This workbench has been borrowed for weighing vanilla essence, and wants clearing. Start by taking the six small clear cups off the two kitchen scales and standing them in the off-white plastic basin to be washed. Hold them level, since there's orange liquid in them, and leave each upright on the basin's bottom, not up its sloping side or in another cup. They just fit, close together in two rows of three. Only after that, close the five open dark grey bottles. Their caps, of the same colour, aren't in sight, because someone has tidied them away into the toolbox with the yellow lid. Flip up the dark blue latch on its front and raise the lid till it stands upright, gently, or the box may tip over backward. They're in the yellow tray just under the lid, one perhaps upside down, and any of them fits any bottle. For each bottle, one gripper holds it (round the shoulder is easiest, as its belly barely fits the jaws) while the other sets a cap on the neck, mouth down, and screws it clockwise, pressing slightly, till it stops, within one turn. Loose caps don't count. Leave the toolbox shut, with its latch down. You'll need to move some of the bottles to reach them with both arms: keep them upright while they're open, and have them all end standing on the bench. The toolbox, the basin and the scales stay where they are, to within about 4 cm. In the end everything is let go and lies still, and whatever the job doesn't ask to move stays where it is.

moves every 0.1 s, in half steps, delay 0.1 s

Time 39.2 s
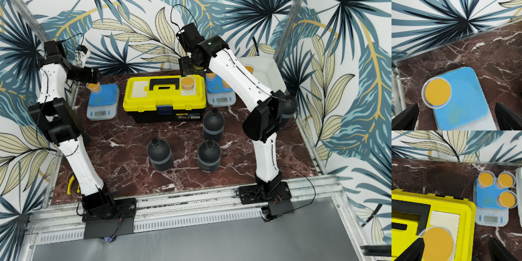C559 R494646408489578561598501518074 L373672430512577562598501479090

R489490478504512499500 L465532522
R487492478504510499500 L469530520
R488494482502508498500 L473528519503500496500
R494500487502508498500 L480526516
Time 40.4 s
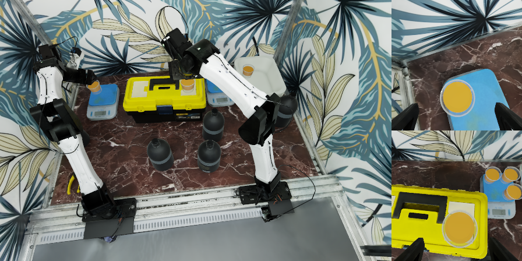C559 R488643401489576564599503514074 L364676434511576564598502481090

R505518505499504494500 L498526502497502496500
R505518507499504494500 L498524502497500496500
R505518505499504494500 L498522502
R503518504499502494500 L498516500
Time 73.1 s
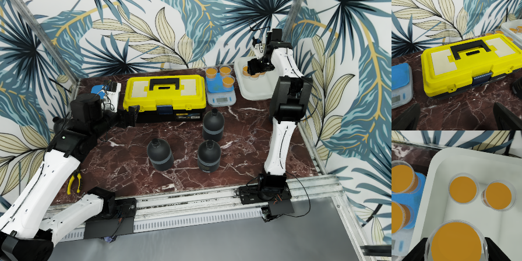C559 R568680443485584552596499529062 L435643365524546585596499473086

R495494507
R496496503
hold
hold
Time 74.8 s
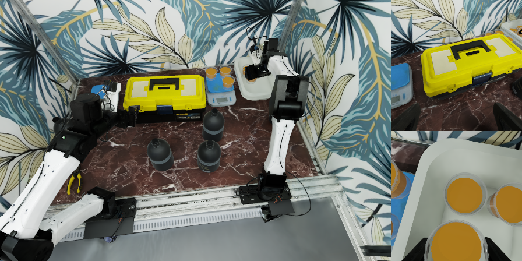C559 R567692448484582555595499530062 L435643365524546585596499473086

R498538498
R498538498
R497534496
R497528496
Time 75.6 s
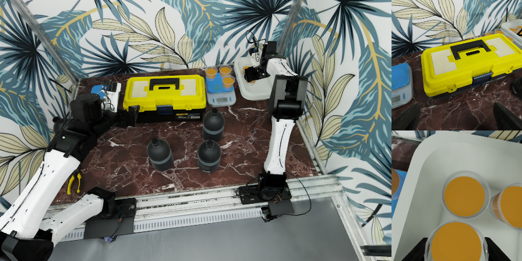C559 R567695448484582555595499530062 L435643365524546585596499473086

R497518494
R497514496
R499506496
hold
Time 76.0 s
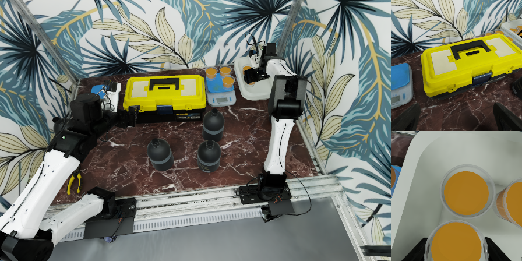C559 R567698447484583553595500530062 L435643365524546585596499473086

hold
hold
R500498500500502500514
R500498500500502500510
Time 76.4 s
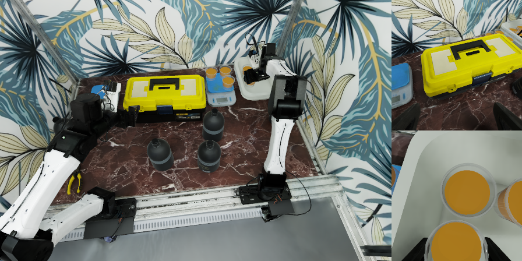C559 R567698447484583553595500530066 L435643365524546585596499473086

R500498500500500500506
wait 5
R505472493
R510446487
R498420482498510500500
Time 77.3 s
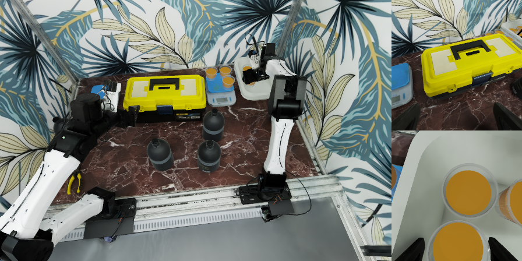C559 R567698447483583553596500530073 L435643365524546585596499473086

R488392482500518500500
R474382486504532501500
R457388486504542501500
R447412485502548500500
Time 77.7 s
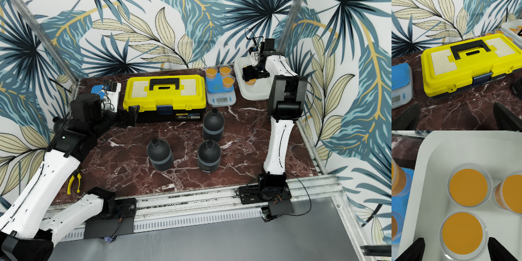C559 R563689444489585551598501519073 L435643365524546585596499473086

R449436485498554500500
R458452482498558502500
R462458483498560500500
R464466483498560500500
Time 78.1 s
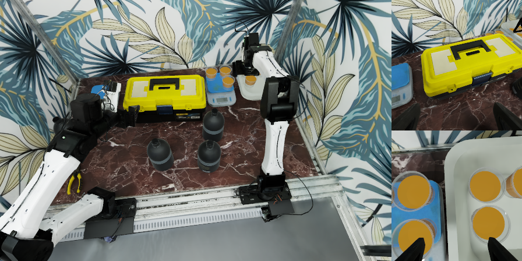C559 R552684442498586550600502501073 L435643365524546585596499473086

R462470485498560500500
R479484489498546500500
R484504486492544499500
R490512483490542497500
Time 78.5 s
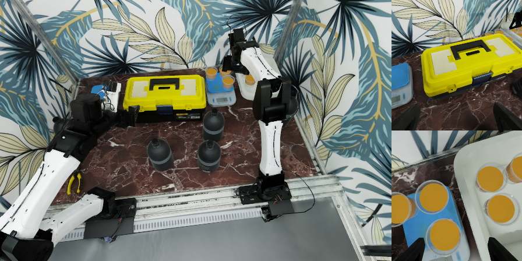C559 R542679440509586550597503477073 L435643365524546585596499473086

R486508486492540497500
R490504485494530497500
R492500485494526497500
R498498488495524495500
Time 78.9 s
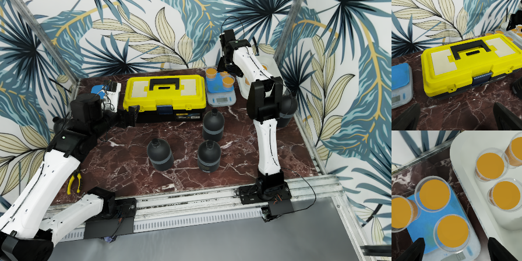C559 R538680439515588546593503463073 L435643365524546585596499473086

R497498492497524496500
R494502487495522493500
R494504485493520495500
R494504487495520495500
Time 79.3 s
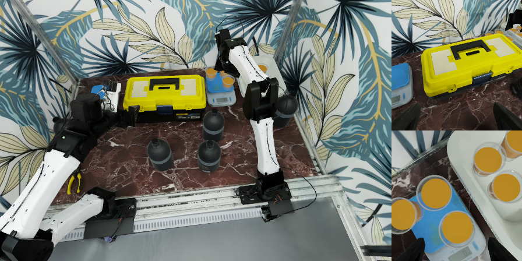C559 R536680439518588544590503456073 L435643365524546585596499473086

R500504486495518493500
R506504485495514493500
R509502489495508493500
R511500491497506494500
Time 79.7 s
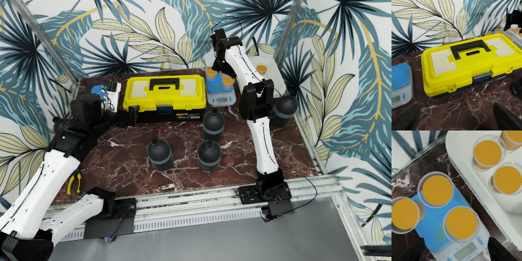C559 R534680438521589542587503450073 L435643365524546585596499473086

R511500495499504494500
R511500495499504494500
R508500497499504494500
R506500497
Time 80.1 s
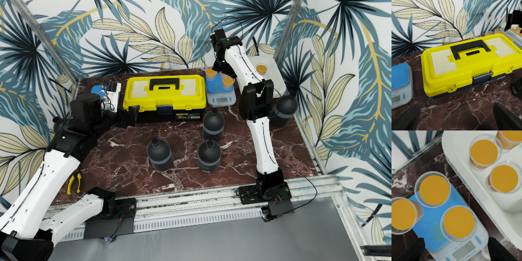C559 R535680437523588540586501449073 L435643365524546585596499473086

hold
hold
hold
hold
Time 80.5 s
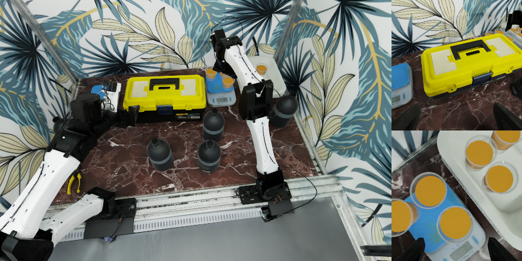C559 R536680437525588540585500448073 L435643365524546585596499473086

hold
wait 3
R503524506500498500512
R507542511500498500512
R508554513500500500506
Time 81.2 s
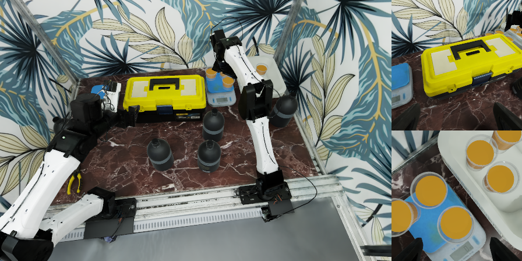C559 R535684437525589539585498448084 L435643365524546585596499473086

R508530513
R506514519508500503500
R508514517508498503500
R508516513
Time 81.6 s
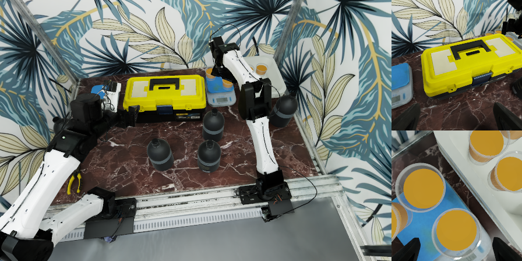C559 R535690438525589538585498448084 L435643365524546585596499473086

R509514511
R508502513505500505500
R510502513505500505500
R511506509
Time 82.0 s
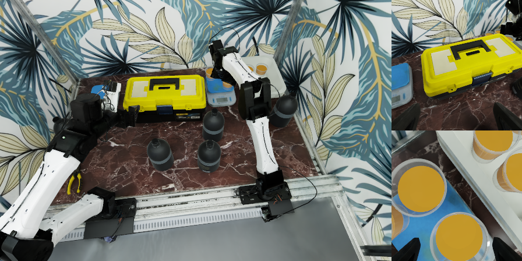C559 R535693439525589539586498448084 L435643365524546585596499473086

R511514508
R509510505
R509506505
R510502503
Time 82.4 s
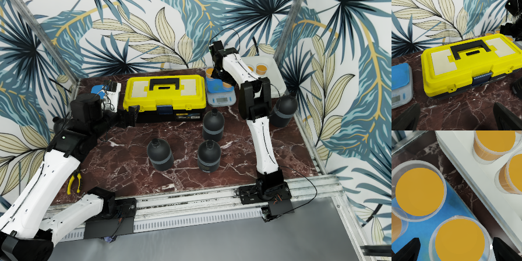C559 R535694439525588540585499448084 L435643365524546585596499473086

R510502501
R510502501
R510500501
R508498501
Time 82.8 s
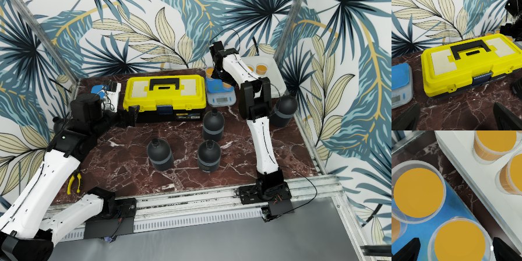C559 R536695440525588539585499448084 L435643365524546585596499473086

R502494502
R498490502
R494486501
R496486501
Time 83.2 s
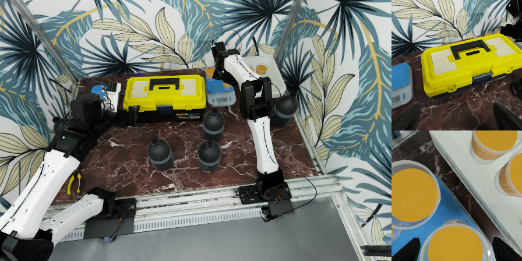C559 R537696440524589539586499448084 L435643365524546585596499473086

R498486502
R498486500
R498488500502500500495
R500488500502500500495
R500490500502500500491
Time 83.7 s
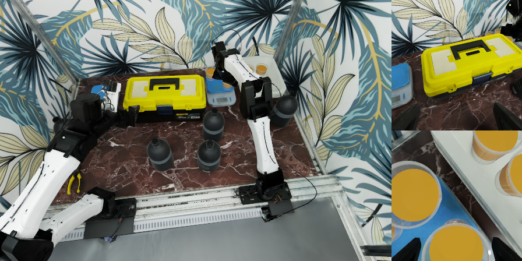C559 R537696440524589539586500448080 L435643365524546585596499473086

R500494500502500500491
R500498500500500498491
R502502500500500498491
R502506500498500498491
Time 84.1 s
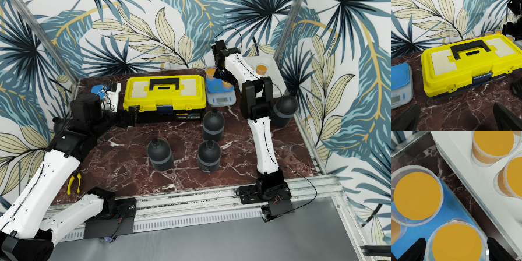C559 R537694440524588540586501448068 L435643365524546585596499473086

R502506500498500498491
R502504500500500498491
R502504500500500498495
R502506500498500498495
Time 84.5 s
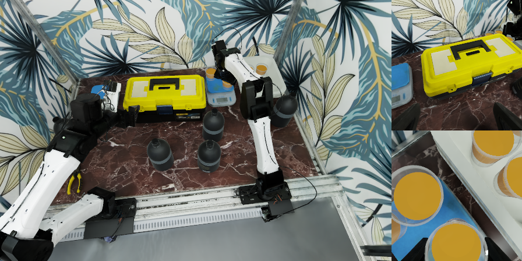C559 R537694440524588540586501448063 L435643365524546585596499473086

R502470498498500498495
R502432498500500500506
R507402493500498500500
R514404482
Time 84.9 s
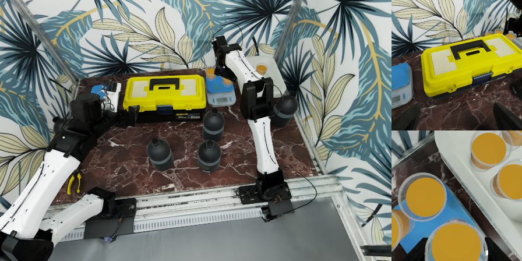C559 R537685441523587543586503449063 L435643365524546585596499473086

R534452452487488494500
R553492432481482493500
R567510420481476493500
R546480460498480502500
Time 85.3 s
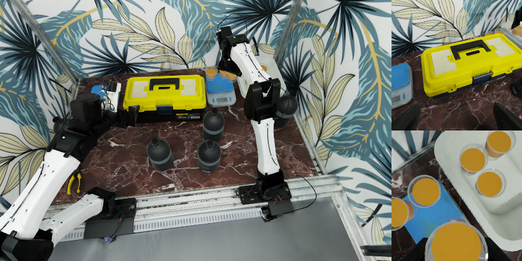C559 R542677433523589539588497453063 L435643365524546585596499473086

R542456505513476506500
R546458530515470506500
R563480528507466505500
R550492521503474504500
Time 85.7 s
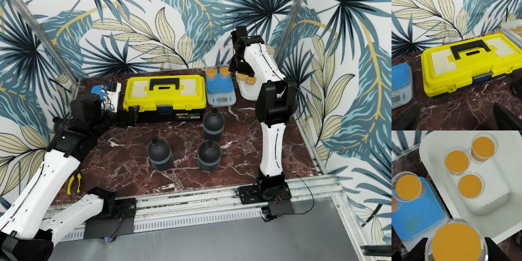C559 R554672431519589542593498464063 L435643365524546585596499473086

R548492531503474504500
R543490540505470505500
R546488550505466505500
R536494549505472505500
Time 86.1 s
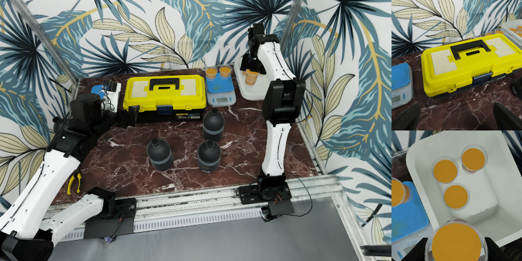C559 R565670434514588545596498474063 L435643365524546585596499473086

R544518546499474504500
R545538542494470503500
R551542545493468505500
R538538535495472505500
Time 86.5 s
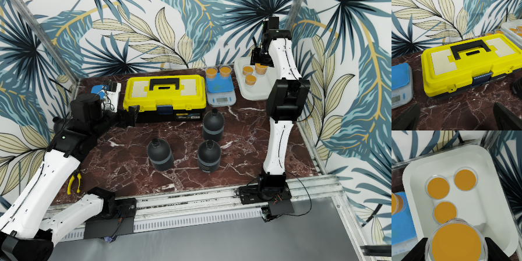C559 R575669442510587548599498484063 L435643365524546585596499473086

R534540521495476505500
R521540513495478505500
R516540514497478506500
R512542518497480506500
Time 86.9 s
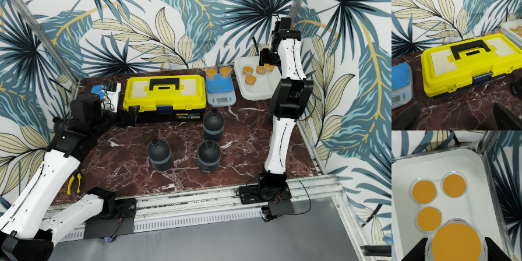C559 R583672443507588547599497490063 L435643365524546585596499473086

R510540519499484506500
R512538520499488506500
R509532521501488506500
R507528521503488506500
